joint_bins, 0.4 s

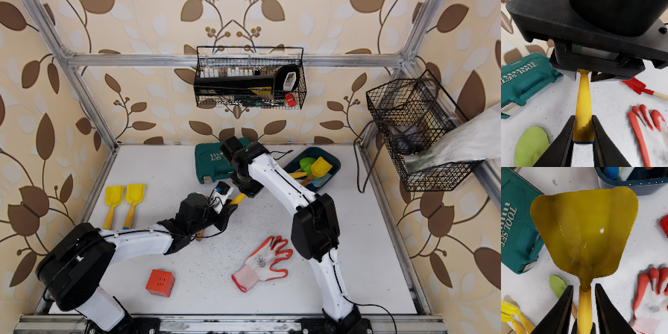R joints 36 126 121 -73 12 79, 404 -51 138, 30 -3 -95, -67 -72 -19, 30. L joints -40 94 43 24 3 0, 347 4 126, 65 -62 -43, -69 -73 2, 24. Camera -132 -63 889, 64 1 -76, 0 -100 -1

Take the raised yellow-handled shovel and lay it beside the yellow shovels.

124 127 159 97 127 124 85 129 126 126 128 128 128 0
